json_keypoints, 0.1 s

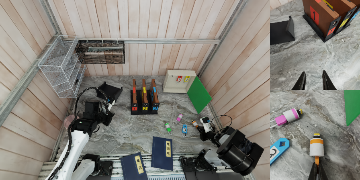R 220 -384 23, 74 23 -63, 32 -95 2, 5. L 263 213 193, 60 -40 -70, -56 -83 -1, 28. Camera -106 90 878, 62 -3 -78, -4 -100 1
{"right": {"points": [131.1, -412.1, 98.6, 215.7, -372.0, 22.4, 223.7, -395.8, 23.0]}, "left": {"points": [191.3, 260.5, 276.7, 249.1, 193.0, 192.5, 276.4, 233.0, 193.1]}}

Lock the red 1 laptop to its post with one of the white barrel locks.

{"right": {"points": [129.5, -410.1, 99.1, 213.7, -371.7, 22.0, 220.1, -390.6, 22.2]}, "left": {"points": [191.5, 260.5, 276.7, 249.4, 193.1, 192.6, 276.4, 232.4, 193.1]}}
